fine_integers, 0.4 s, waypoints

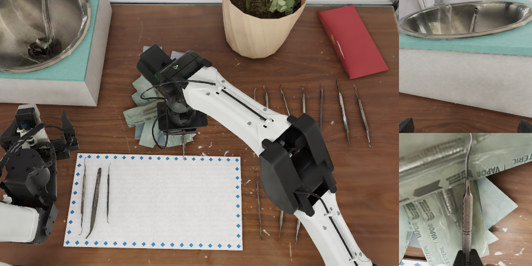R 355 25 37, 1 3 -100, 11 -99 -3, 6. L 354 327 97, 95 22 -21, 20 -97 -10, 92. Camera -2 -1 850, 40 -1 -92, -1 -100 1
35503,2521,3743,-31094,-1698,-230,576,35434,32713,9651,-22866,-1440,-18356,9240

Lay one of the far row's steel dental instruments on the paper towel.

29758,7495,6460,-30631,-523,-525,0,35434,32714,9652,-22866,-1442,-18357,9240
